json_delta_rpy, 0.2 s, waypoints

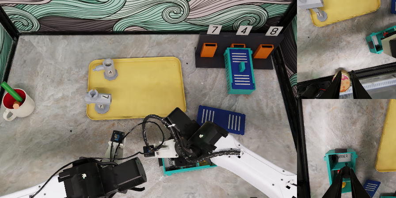R 195 -80 100, 8 25 -97, 99 12 12, 18. L 133 90 163, 38 -9 -92, -21 -98 1, 26. Camera 3 2 901, 43 -1 -90, 0 -100 0

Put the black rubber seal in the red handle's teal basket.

{"right": {"position": {"x": -4.3, "y": -5.3, "z": -7.0}, "rotation": {"roll": -1.5, "pitch": 0.0, "yaw": -0.5}, "grip": 0.00}, "left": {"position": {"x": 0.1, "y": 0.0, "z": 0.8}, "rotation": {"roll": -0.2, "pitch": -0.6, "yaw": 0.2}}}
